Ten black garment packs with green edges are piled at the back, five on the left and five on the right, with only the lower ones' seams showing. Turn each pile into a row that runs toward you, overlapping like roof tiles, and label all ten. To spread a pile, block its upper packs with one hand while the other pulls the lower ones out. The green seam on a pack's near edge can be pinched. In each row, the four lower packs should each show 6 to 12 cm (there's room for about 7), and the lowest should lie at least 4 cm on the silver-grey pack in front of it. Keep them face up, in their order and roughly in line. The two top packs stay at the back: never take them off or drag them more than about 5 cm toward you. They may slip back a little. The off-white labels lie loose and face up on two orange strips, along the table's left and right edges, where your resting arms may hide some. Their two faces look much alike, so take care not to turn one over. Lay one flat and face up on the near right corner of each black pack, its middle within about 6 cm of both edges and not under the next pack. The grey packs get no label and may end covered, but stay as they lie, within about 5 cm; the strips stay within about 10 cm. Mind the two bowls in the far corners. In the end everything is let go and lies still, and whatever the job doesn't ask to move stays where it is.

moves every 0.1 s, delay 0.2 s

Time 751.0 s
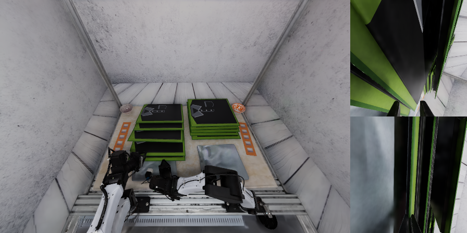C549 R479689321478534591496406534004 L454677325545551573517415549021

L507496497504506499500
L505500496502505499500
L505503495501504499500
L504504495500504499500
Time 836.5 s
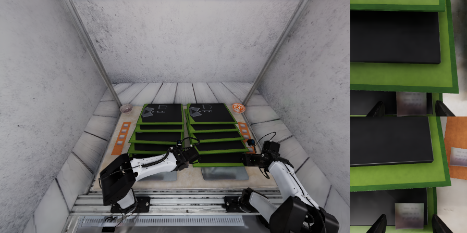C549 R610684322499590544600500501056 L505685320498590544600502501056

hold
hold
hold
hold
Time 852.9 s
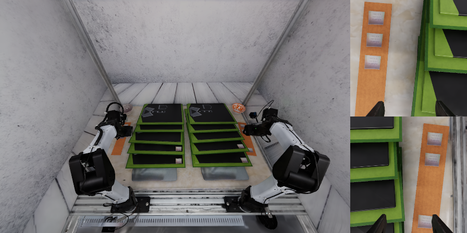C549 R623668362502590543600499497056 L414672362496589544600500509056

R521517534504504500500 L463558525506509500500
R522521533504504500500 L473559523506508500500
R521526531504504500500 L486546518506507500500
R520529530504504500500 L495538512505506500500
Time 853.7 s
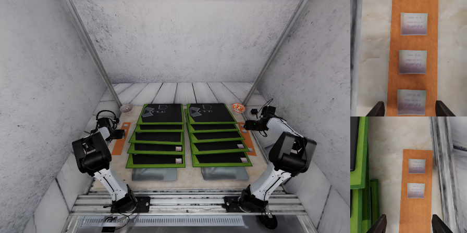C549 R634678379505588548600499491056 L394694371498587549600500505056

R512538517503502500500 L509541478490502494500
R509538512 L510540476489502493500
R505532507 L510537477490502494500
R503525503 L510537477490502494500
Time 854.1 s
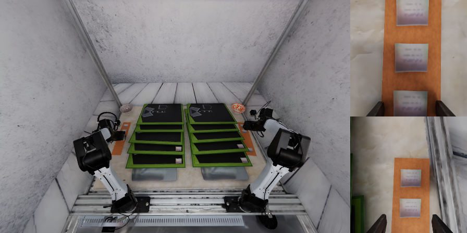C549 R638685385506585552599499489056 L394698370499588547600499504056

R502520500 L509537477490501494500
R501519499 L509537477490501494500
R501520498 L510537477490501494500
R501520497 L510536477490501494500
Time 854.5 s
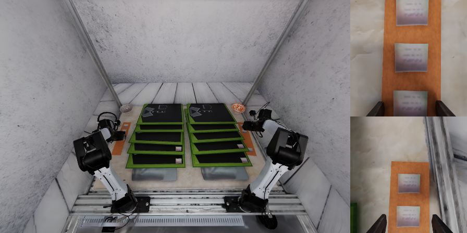C549 R638687386507585553599499489056 L394698370499588547600499503056

R500519496498501502500 L510537477490501494500
R500514497 L509537477490501494500
R500505499 L510537477490501494500
R500499502 L509536477490501494500
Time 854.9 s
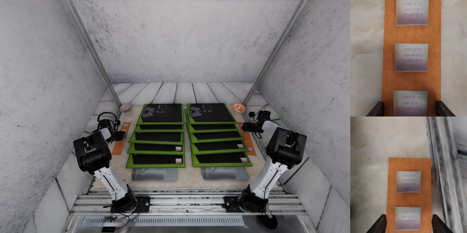C549 R639692385506586551599500488056 L394698370499588547600499503056

R500497502 L510536477490501494500
R500498501 L509537477490501494500
L509536477490501494500
L510536477490501494500
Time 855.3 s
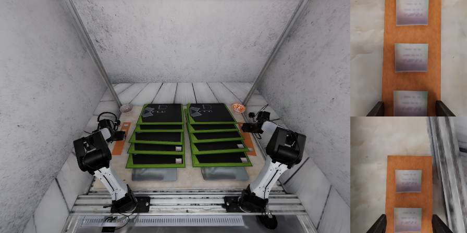C549 R639693386506585552599500488056 L394698370499588547600499503056

R499504501 L510537477490501494500
R498509501 L510537477490501494500
R498514500 L510536477490501494500
R497520499 L510537477490501494500
R496525492495500501500 L510537477490501494500
R495526487492501502500 L509536477490501494500
R495526482490501503500 L509537477490501494500
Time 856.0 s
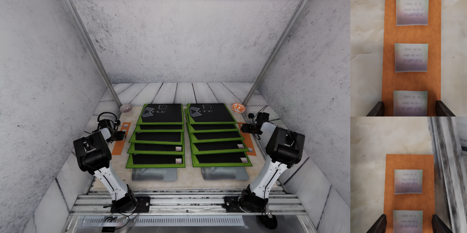C549 R638696386506585552599500488056 L394698370499588547600499503056

R494530477487501503500 L510536477490501494500
R493535474486501504500 L510537477490501494500
R491539470484501505500 L510537477490501494500
R491539470484501505500 L510536477490501494500
R491539470484501505500 L510537477490501494500
R491539470484501505500 L510537477490501494500
R491539470484501505500 L509536477490501494500
R491539470484501505500 L509536477490501494500
R491539471484501504500 L510537477490501494500
R491539471484501504500 L510537477490501494500
R491539470484501505500 L510537477490501494500
R491539470484501505478 L509537477490501494477
R491539470484501505478 L510536477490501494477
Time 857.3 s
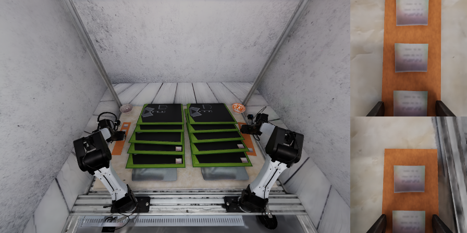C549 R638697385506586551599501488056 L394698370499588547600499503056

R488538471484500505486 L512537477489502493487
R487538471484500505492 L513536478489502494493
R488538471484500505492 L512536478489502494493
R488538471484500505492 L512535479489502494493
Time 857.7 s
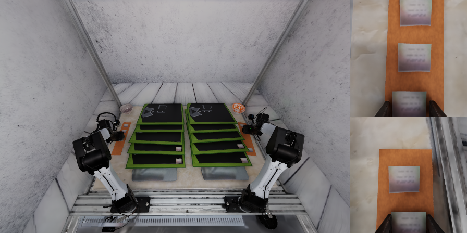C549 R640697385506586551599501487042 L393698370499588548600499504042

R488538471484500505490 L512535479489502494490
R488538471484500505490 L512535479489502494490
R488538471484500505490 L510529483491502495490
R488538471484500505490 L508522487493501497490
R489532475486500504490 L505507494496501498490
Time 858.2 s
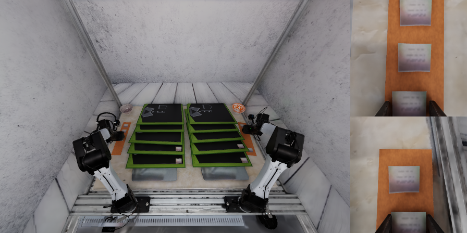C549 R640697385506586551599501487042 L393698370499588548600499504042

R491526480489500503490 L502492501500501500490
R493515488493500502490 L505473500
R496504496498499501490 L506452500
R496490497 L525434497
R496476498499499500490 L542421499503501502490
R495463497 L567434495502502501490
R494450497 L579452491
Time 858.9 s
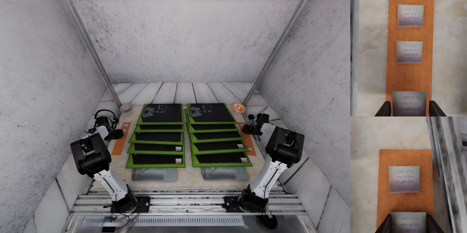C549 R640697385506586551599501487042 L397688368500589545600498504042

R490438495501498499490 L583475486499500499490
R485434493502497498490 L583491481498498499490
R477440486500495499490 L582496481498497499490
R471450480499494499490 L580493484500496499490
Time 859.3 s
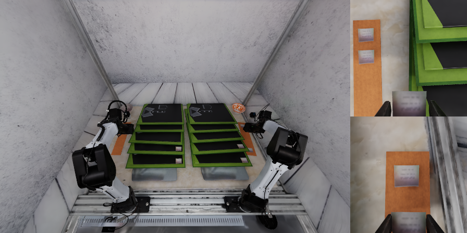C549 R639689384505587549599501487042 L424672366502589546600500496042

R467460475497493499490 L579489487501495500490
R464466472497492499490 L578488488502494500490
R462475467496492499490 L578489488502494500490
R461482465495492499490 L577486491503493499490
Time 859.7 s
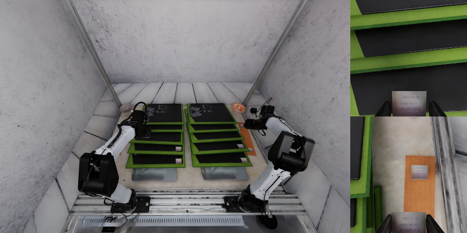C549 R630674380503586550600501492042 L457672358504591542600500491042

R461485465495492499490 L578485494504493499490
R462486465496492498490 L579489495503493499490
R466496469494492498490 L571502496499493500490
R469506473491493497490 L563511498496493500490
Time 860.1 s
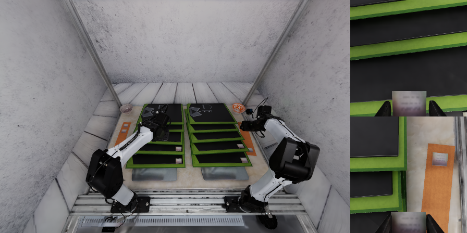C549 R619671372498588547600502499042 L482669353505590543599499489041

R481516483490495497490 L537521503494493501490
R490522489489497496490 L515526506493493501490
R499521493491499497490 L501522507494495501490
R501522495491500497490 L500516508496496500490
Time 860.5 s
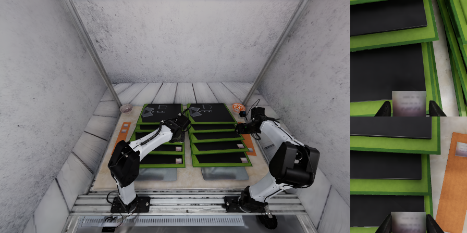C549 R609672367495591542600503506042 L502673351504592538600500490041

R500514495493500497490 L502507509498498498490
R500506496496500497490 L503502507
R500501496497499497490 L504499506
R501500496498500498490 L504498506
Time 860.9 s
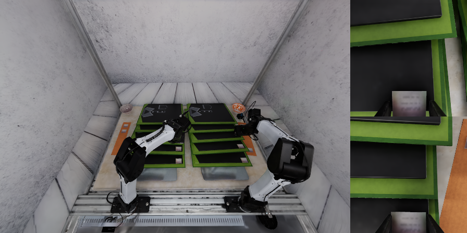C549 R609679366496593536600502507042 L501679351501594533600502493041

R500499496498500498490 L504498506
R500500496498500498490 L504498506
R500499496 L503499505
R500499497 L502501503
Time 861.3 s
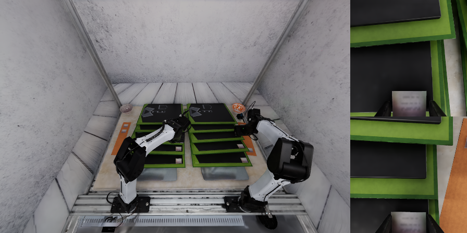C549 R609679366497594535600501506042 L502678352502594533600500493041

R500499498 L501501502
R500498500 L501500502
R500498501 L501499502
R500497501 L501499502
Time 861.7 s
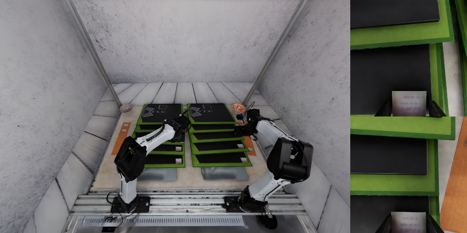C549 R609679365498594533600500506042 L502679352502594533600500494041

R500497502 L501499502
R500497502
R500497502
R500497502
R500498501
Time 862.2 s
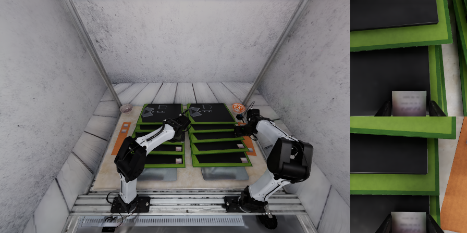C549 R609679365498594533600500506042 L502679353502594533600500494041

hold
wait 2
R500499500500499500516 L500500500500500500516
R500499500500499500516 L500500500500500500516
R500499500500500500512 L500500500500500500512
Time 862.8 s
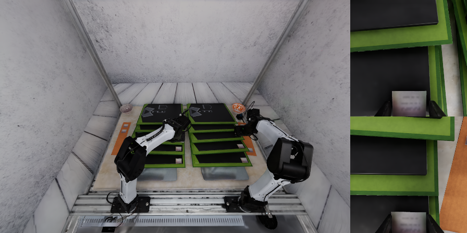C549 R609679365498594533600500506044 L502679353502594533600500494043

hold
hold
hold
R500495500 L500495500
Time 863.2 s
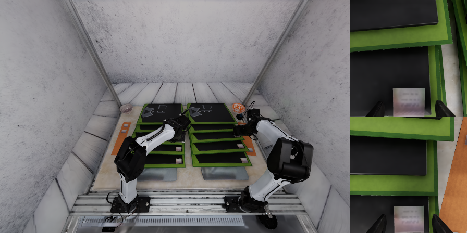C549 R609679365498594534600500506057 L502679353502594533600500494056

R500491500 L500491500
R500491500 L500492499
R500495499 L498496497
R499498498 L496500495
R499499498 L496501495
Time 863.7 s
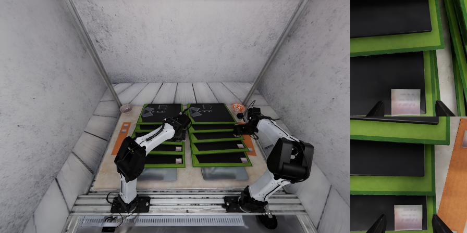C549 R609677366498594534600500506057 L503676354504594535600498494056

L497501495
L497501495
L497500496
L498500497
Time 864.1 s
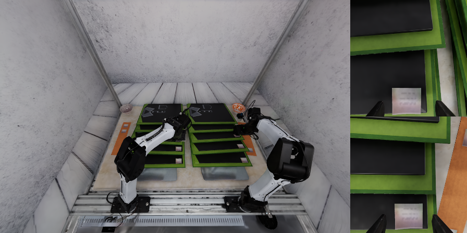C549 R609677366498594533600500506057 L503676354503594534600499494056

L499500498
hold
hold
hold
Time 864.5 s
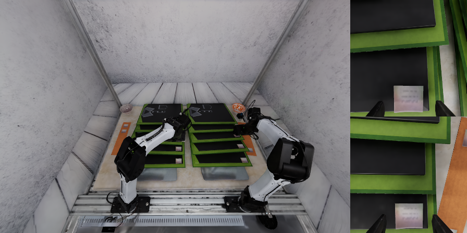C549 R609676366498594534600500506057 L502677353502594533600500494056

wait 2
L500491498504500500500
L500483495508500500500
L483474498511500500500
L467465502514499500500
L446472514513499500500
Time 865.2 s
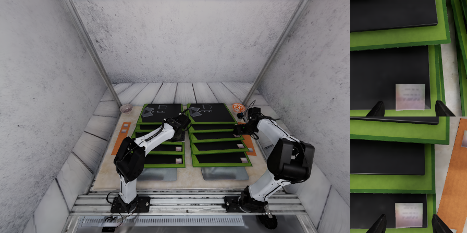C549 R609676366498594534600500506057 L501676352502594534600500494056

L430483525510499500500
R500494498503500500500 L421496532507500502500
R500487496506500500500 L424503531505503502500
R504478497509501501500 L432502528505506501500
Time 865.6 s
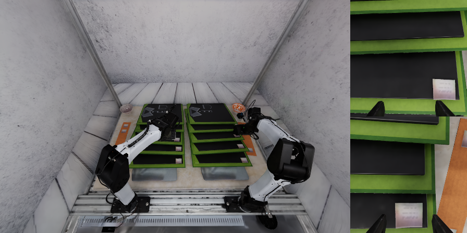C549 R609676365498594534600500506057 L479669356500591542600499502056

R508471503512501501500 L434499528506507500500
R515479515510502501500 L434497529507508499500
R521490523508503501500 L433497530507508500500
R524499531505503501500 L434499529506508500500
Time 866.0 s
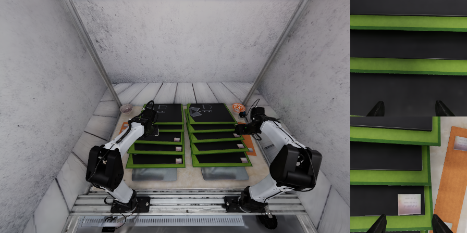C549 R610668364499591542600499505057 L453671364498590543600500506056

R525504538504503501500 L434502531505508501500
R526509539503503501500 L434503534505508501500
R525510537503503501500 L433501536506508501500
R526509536503503501500 L433507535507508501500
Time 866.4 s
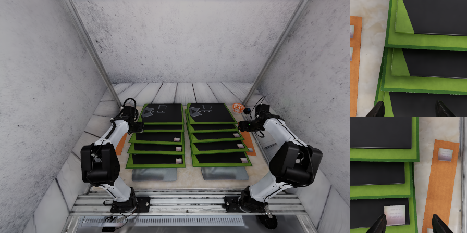C549 R616667370500590545600499501057 L431673370498590544600499507056

R526508537504504501500 L434513534507508501500
R527509537504504501500 L444533530506508501500
R526512535503504501500 L452547527506508501500
R526515534503504501500 L469550523506508501500
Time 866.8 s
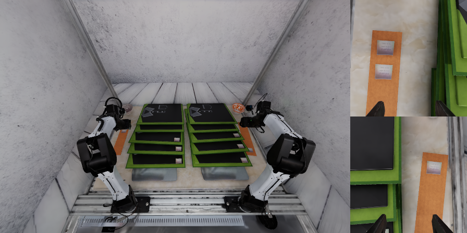C549 R623669380502589546600499497057 L406677378497589546600499508056

R526519534503504501500 L479545521507507501500
R524525531502504501500 L490530519508506502500
R524528530503504501500 L496522515507506502500
R521533527503504501500 L501521506503505500500
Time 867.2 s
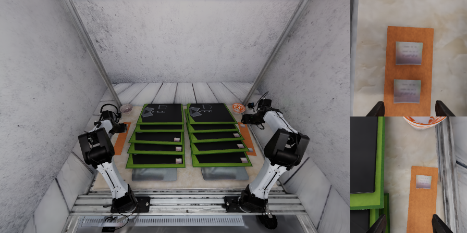C549 R630672388504588548600498494057 L395693382499589546600498506056

R521535525504504501500 L503524499499504499500
R519537523504504501500 L505530490495503497500
R518538522505504501500 L506534484492502496500
R516535519505503501500 L507536481490502496500
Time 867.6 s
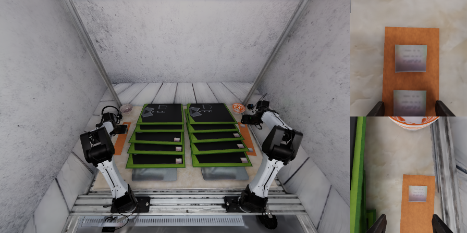C549 R635680393505588548600499491057 L395698383500588548600498504056

R513533517504502501500 L508542476488502495500
R510528511502502501500 L508541477488502495500
R507524507 L508541477488501495500
R505519505 L508541477488501495500
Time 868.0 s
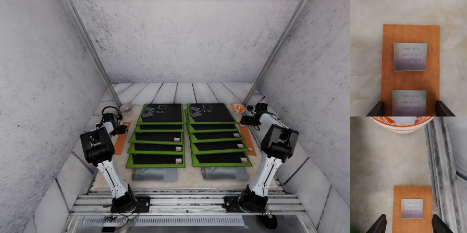C549 R638687398507586551599498489057 L395698383500588547600499503056

R505517504 L508541477488501495500
R504517503 L508541477488501495500
R504516501 L508541477488501495500
R503510500 L508541477488501495500
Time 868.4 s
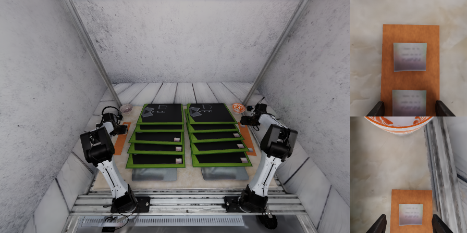C549 R639689399507585552599498489057 L395698383500588547600499503056

R501503501 L508541477488501495500
L508541477488501495500
L508541477488501495500
L508541477488501495500
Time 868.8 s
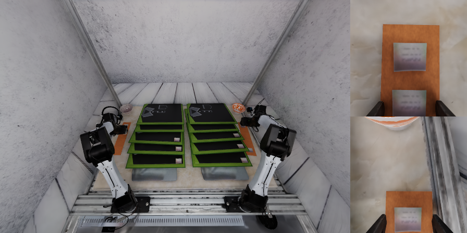C549 R640692399507586551599499487057 L395698383500588547600499503056

L508541477488501495500
R499506500 L508541477488501495500
R499511501 L508541477488501495500
R499517499 L508541477488501495500
R499522498 L508541477488501495500
R498525491495500502500 L508541477488501495500
R497525488493501502500 L508541477488501495500
